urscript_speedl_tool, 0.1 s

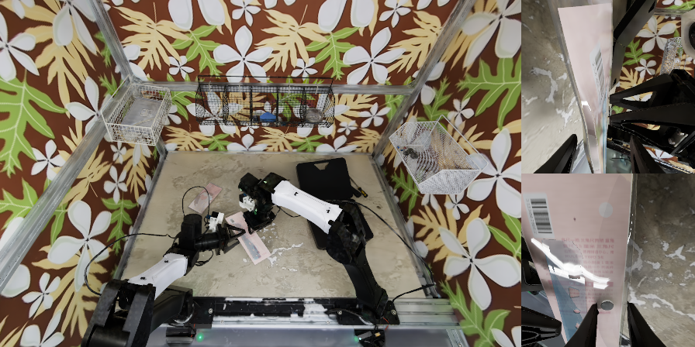R -17 767 348, -24 95 -19, 79 31 53, 29. L -66 768 325, 90 32 31, 27 -94 19, 51. Camera 882, 1 78 63, 100 -1 0

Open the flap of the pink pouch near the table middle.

speedl(in_tool([0.000, 0.000, 0.000, 0.00, 0.00, 0.00]), a=5) # right
rq_move(255) # right
speedl(in_tool([0.000, 0.000, 0.000, 0.00, 0.00, 0.00]), a=5) # left
rq_move(119) # left
